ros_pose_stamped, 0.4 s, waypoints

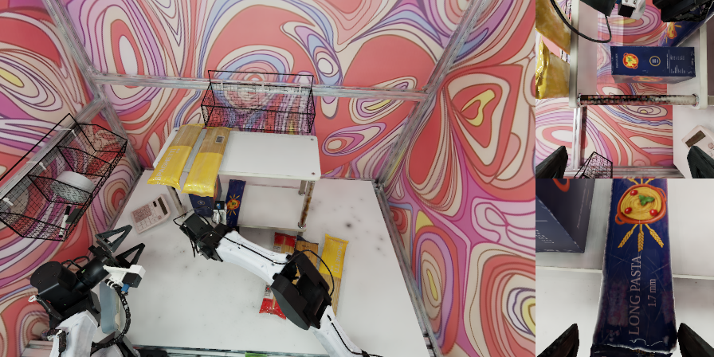R 368 93 109, 67 0 -74, 1 -100 0, 77. L 263 318 230, 86 -51 -1, -1 -1 -100, 93. Camera -61 -64 861, 68 2 -74, 5 -100 2
right_pose: {position: {x: 0.3675, y: 0.0928, z: 0.1087}, orientation: {x: 0.932, y: 0.006, z: 0.362, w: 0.000}}
right_gripper: {position: 0.0767}
left_pose: {position: {x: 0.2629, y: 0.3181, z: 0.2296}, orientation: {x: -0.355, y: 0.614, z: -0.613, w: 0.346}}
left_gripper: {position: 0.0934}

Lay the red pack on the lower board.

right_pose: {position: {x: 0.3100, y: 0.0600, z: 0.1291}, orientation: {x: 0.928, y: -0.020, z: 0.372, w: 0.006}}
right_gripper: {position: 0.0766}
left_pose: {position: {x: 0.2630, y: 0.3181, z: 0.2294}, orientation: {x: -0.356, y: 0.615, z: -0.613, w: 0.346}}
left_gripper: {position: 0.0938}
